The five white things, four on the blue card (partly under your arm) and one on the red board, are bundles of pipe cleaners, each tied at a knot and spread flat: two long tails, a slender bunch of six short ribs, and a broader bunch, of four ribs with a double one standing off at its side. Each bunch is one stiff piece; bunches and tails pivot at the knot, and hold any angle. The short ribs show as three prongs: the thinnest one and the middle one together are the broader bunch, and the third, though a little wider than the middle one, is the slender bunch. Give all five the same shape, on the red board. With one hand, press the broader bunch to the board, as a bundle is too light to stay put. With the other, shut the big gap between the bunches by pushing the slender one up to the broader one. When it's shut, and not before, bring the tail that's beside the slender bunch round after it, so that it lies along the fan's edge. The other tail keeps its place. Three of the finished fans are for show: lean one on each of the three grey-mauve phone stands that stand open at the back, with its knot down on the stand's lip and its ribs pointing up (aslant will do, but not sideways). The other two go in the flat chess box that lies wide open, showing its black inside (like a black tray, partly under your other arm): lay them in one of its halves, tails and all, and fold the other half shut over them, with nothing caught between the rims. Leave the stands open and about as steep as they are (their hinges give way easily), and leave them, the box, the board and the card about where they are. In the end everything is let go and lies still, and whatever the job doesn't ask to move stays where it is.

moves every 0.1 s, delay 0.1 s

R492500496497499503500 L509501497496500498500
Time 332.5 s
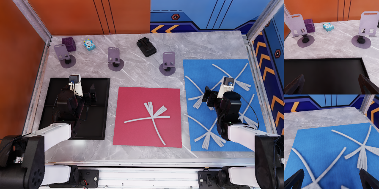C566 R583700342513548587599501484094 L427694347498542591600507499093

R484500491493499505500 L518501493491500496500
R473497485488499509500 L530500489485500493500
R462492482486498513500 L536494489483499491500
R472492487489499511500 L525493492487497493500
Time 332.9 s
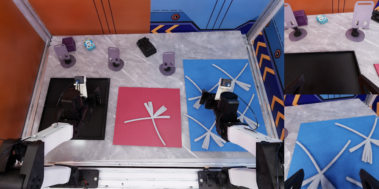C566 R578701339509555583599505486094 L434696344502552586600503496093

R473499482485501511495 L524501487483496492495
R470505477482500512495 L526507482479495492495
R472502481485499510500 L521502486483496494500
R470496481486500512489 L526498486483496493490
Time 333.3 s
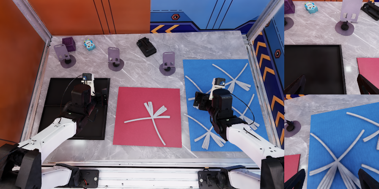C566 R568700334501566575598513487090 L445696341507565576600495495089

R467496479484500513489 L526501483481495492490
R471496482487500511493 L521501486484496494494
R469494480486499512488 L527503484482497493490
R467495477484499513488 L529507481478497492490
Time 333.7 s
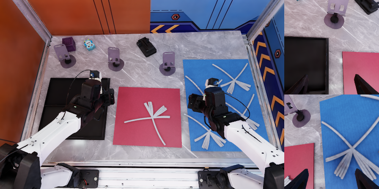C566 R559700329492576565597522486076 L454695338510574566599488498077

R471494481487499511494 L525506484482497493494
R467492481486499513489 L530503482481498492490
R465495477484499513489 L532505479479498492490
R471495481486499511493 L527503483482498493494
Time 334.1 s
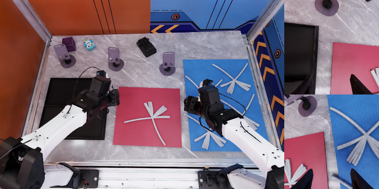C566 R550699324483582554594530484060 L462696334514584553598482501062

R467497479485499512488 L530503482481498492489
R465499476482499512488 L532503479478498492490
R470498480485499510494 L527502483482498493495
R467496479484499512488 L532501480480499492490
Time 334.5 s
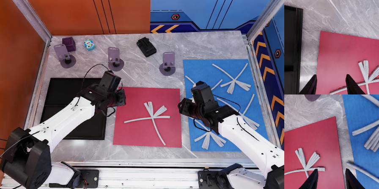C566 R540698319472586542591538482046 L472697330520590538597476505050

R465495477483499513489 L533502477478499492490
R469496481485498511494 L528501481481499493494
R467498480484498512488 L532501479480499493490
R469500480483498512488 L530501477478498493490
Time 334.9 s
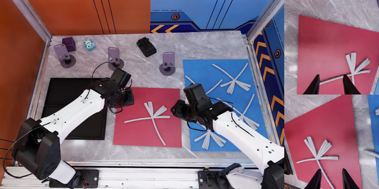C566 R531698314462588529586545477033 L482697326527594523595470510038

R472500482486498510494 L528500481481499494495
R480503487490499507476 L525502481482499493490
R487505492495499505476 L521503480482499494490
R490507495497500503491 L520503482483499495494
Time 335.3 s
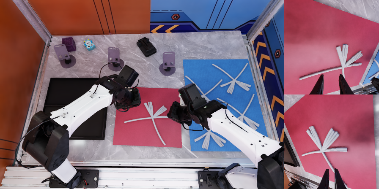C566 R525699310455587518583549472005 L490698323533594508593467515024

R492508496 L519502485485499495500
R494508495 L514501486488500496500
R496506495 L509502489491500498479
R496503496 L506504492494500499479
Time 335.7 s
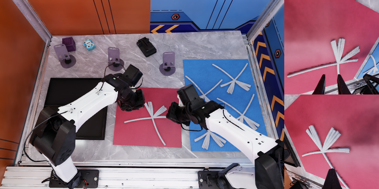C566 R524701309454587518582550471000 L495700320537593498591464519014

R496502496 L506506493495500499494
R496502495 L505507494496499499500
R497502495 L505509494496499500500
R498502496 L504510494496500500500
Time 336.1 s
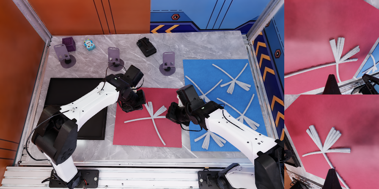C566 R523701309453587518582550472000 L496701320538593497591464520000

R499502497 L503510492496500501500
R500502498 L501509492496500501500
L500507492496500501500
L500506492496500501500
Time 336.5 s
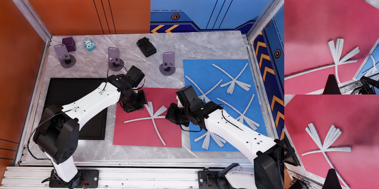C566 R523702308453587517582550471000 L497702320538593497591463520000

L499506493496500501500
L499506493496500501500
L499505493496500501500
L499504493497500501500
L499502495
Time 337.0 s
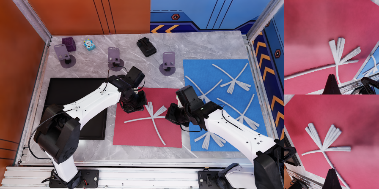C566 R523702308453587516582550471000 L497703319537593495591464521000

L499501496
hold
hold
hold
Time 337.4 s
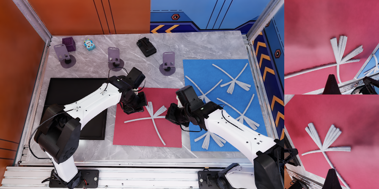C566 R523702308453587516582550471000 L497703318537593494591465521000

R498505508 L499503506
R496510515 L498508513
R495514518 L498513518
R495511520 L499514522
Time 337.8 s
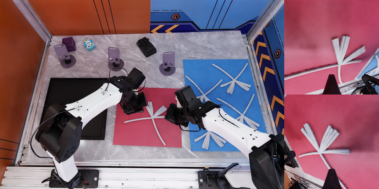C566 R522706309454588514583548470000 L496706317536593492592467522000

R494507519505499502500 L500509523503500497500
R495506517506499503500 L502506521505501496500
R496506514505499502500 L504505517506501496500
R499507510504499502500 L505507514505501497500
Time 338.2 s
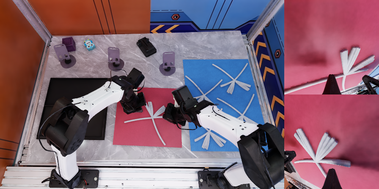C566 R521711311454588514582548470000 L495711320535593490592468523000

R501506506503499501500 L503506511504501498500
R502506504 L501508508503501499500
R501506505 L500508507
R501507505 L499507507
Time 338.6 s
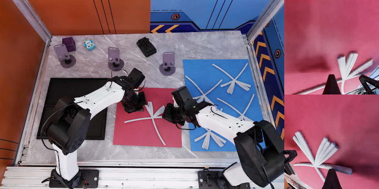C566 R521713312453587515582550471000 L496713321536593492591466523000

R502505504 L499508507
R502503503 L499509506
R503502502 L499508507
R504503502 L499506507
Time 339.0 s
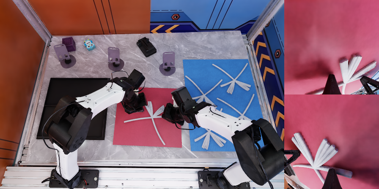C566 R520714313452586516581551471000 L496715321536593492591466523000

R504503502 L499504507
R504503502 L499504506
R504502501 L499504506
R503502501 L499504506
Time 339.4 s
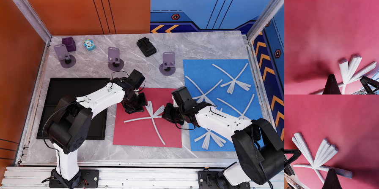C566 R520714313451586516581551472000 L497715322537593492591465522000

R503502500 L498504505
R503502500 L498504505
R503502500 L498504504
R502502499 L498504503
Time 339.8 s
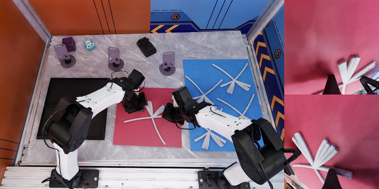C566 R520714313451586516581551473000 L497715322538592493591464521000

R502502499 L498504503
R501501499 L498504503
R501501499 L498504502
R501501499 L498504502
R501501499 L498504502
R501501499 L498504502
R501501499 L498504502
L498504502
L498504502
R501501499 L498504502
L498504502
L498504502
L498504502
L498504502
L498504502
L498504502
R501502499 L501502506
R501504499 L504499509
R501504499 L508497514
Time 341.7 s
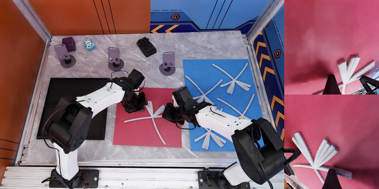C566 R520714314451586516582551473000 L498715323539592493591463521000

R501503499 L512495516
R501503499 L515495514
R501503499 L517495511
R501503499 L519495507
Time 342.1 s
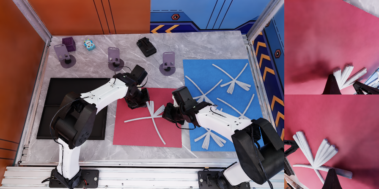C566 R520714314451586516582551473000 L501715328539592494591463521000

R501503499 L522495504
R501503499 L525495500
R501503499 L526496497
R501503499 L524497495
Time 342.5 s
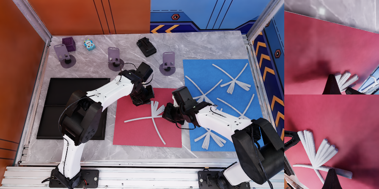C566 R520714314451586516582551473000 L506715332538592495591464520000

R501503499 L522497493
R501503499 L515497492
R501503499 L509497492
R501503499 L503495492
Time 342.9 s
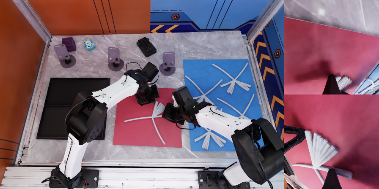C566 R520714314451586516582551473000 L510715332537593496591464520000

R501503499 L499493492
R501503499 L495486492
R501503499 L491480492
R501503499 L487476485
R501503499 L483472479
R501503499 L478468468
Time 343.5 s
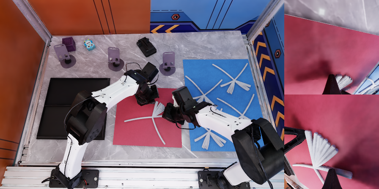C566 R520714314451586516582551473000 L509715331537593495591465521000

R501503499 L479463463
R501503499 L485463469
R501503499 L494466467503500496500
R501503499 L500472465503500496500
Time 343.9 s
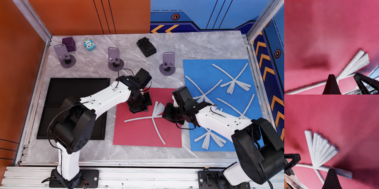C566 R520714314451586516582551473000 L501712320534594492592468522000

R501503499 L502477467502500497500
R501503499 L507483472503499497500
R501503499 L508487480504498496500
R501503499 L506488485503498496500
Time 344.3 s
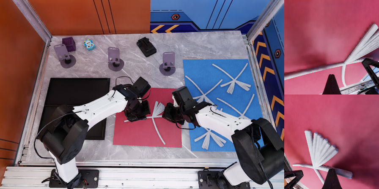C566 R520714314451586516582551473000 L499712308534594490593468521000

R501503499 L507491493503498496500
R501503499 L508491500504498496500
R501503499 L508493501504498496500
R501503499 L507492500503499497500
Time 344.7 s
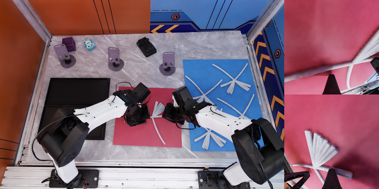C566 R520714314451586516582551473000 L499714307535593491592468521000

R501503499 L507493499503499497500
R501503499 L506494499502499497500
R501503499 L505497498
R501503499 L505499497
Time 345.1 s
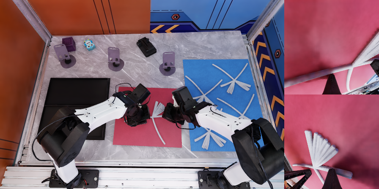C566 R520714314451586516582551473000 L500715307536593493592466521000

R501503499 L504502497
R501503499 L503502496
R501503499 L502501496
R501503499 L502501495
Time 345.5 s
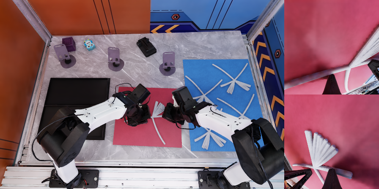C566 R520714314451586516582551473000 L501715308538592494591464521000

R501503499 L501501494
R501503499 L501501494
R501503499 L501501494
R501503499 L501501494
R501503499 L501501494
R501503499 L497499498
R501503499 L493497502
R501503499 L491496509
R501503499 L490495515
R501503499 L491494522
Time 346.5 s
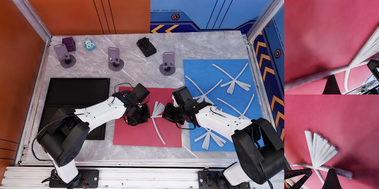C566 R520714314451586516582551473000 L500715309539592493590463521000

R501503499 L493494525
R501503499 L496494526
R501503499 L499494525501500503500
R501503499 L502494525
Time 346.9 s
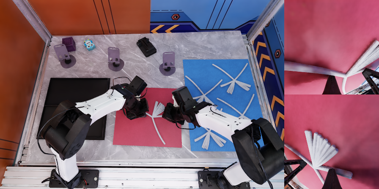C566 R520714314451586516582551473000 L499715316540591492590463522000

R501503499 L505494525
R501503499 L508494523
R501503499 L510495521
R501503499 L513495518
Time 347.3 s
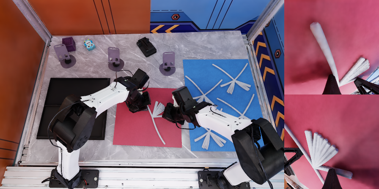C566 R520714314451586516582551473000 L502715324539592493591463522000

R501503499 L515496516
R501503499 L516496513
R501503499 L516497510
R501503499 L510497504
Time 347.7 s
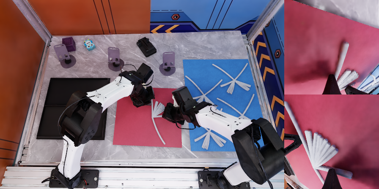C566 R520714314451586516582551473000 L506715330539592494590463521000

R501503499 L506497498
R501503499 L499495493
R501503499 L495493490
R500497501501500501500 L491486487
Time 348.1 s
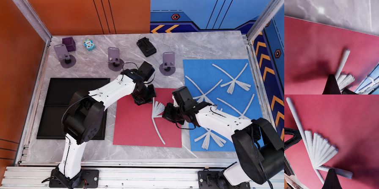C566 R520714314451586516582551473000 L507715332539592494590463521000

R498491502502500502500 L487480484
R497482504504500504500 L489472484499499505500
R495474506506500505500 L493464485499498507500
R498468506506500505500 L501461476501496511500
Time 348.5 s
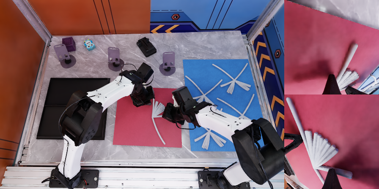C566 R521714313452586516582551473000 L505715330536593493591466522000

R498462507507500506500 L508457468503494513500
R497462508507499507500 L513457465504494511500
R500460507507497506500 L514459462504493511500
R503460506508494504500 L509464463504490512500
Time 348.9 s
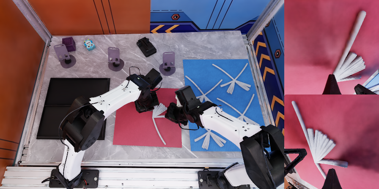C566 R524710312453587517582549471000 L507711320523597493595479522000

R506458506509492504500 L507468462504489513500
R512462502510487501500 L507470461504488514514
R517468496510482499500 L510471459505488514509
R513474495509482499500 L507471468505489511505
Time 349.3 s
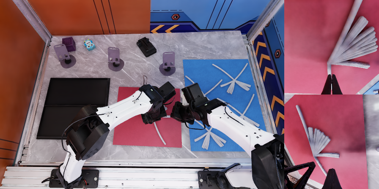C566 R530704311456589516585546475000 L511710307509599495596493527007

R517477492509478497514 L501483480504491507517
R522479491510476496506 L495494490502492505520
R515479496511480499500 L493495498502493503512
R518480495511479498500 L493494498501495502500
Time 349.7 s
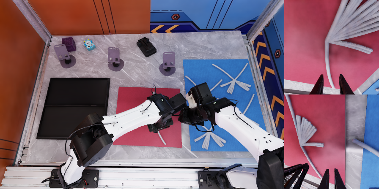C566 R539703306462592509591539489006 L514709300503600498595498531027

R522483492511476496506 L495492498501497502500
R516485495510480497506 L496491498501497501500
R521487493510479496510 L496491498
R524489490510477495507 L496491498
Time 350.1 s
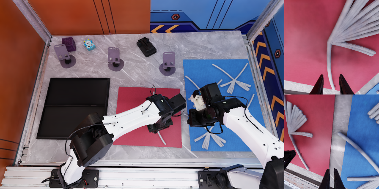C566 R548702302467594506594532505008 L513709300502600499594499533027

R518489492509481497500 L496491498
R522490490509480496507 L496491497
R525491489509477494507 L497491497
R519492492508481496500 L499491498
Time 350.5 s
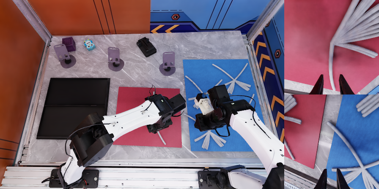C566 R557701298474597503595525521018 L512709300500600499594500535027

R523492491509480495506 L500492499
R526493489509477494506 L501494500
R519493493508481496500 L501497501
R523493492508480495507
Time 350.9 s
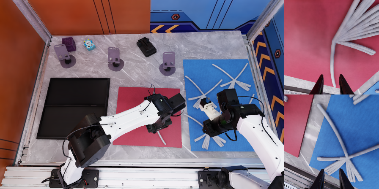C566 R566701293482598502592516537025 L512707300501600499593499536027

R523494492508479494507
R520494494508481495500
R518495495508481495506
R515497497508482496506
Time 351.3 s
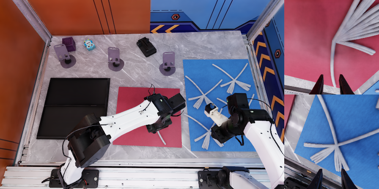C566 R575701289490599501586508551032 L512707300501600499593499536027

R514499498508483497500
R511498500508485497500
R506497503508488499500
R502499506507491500514
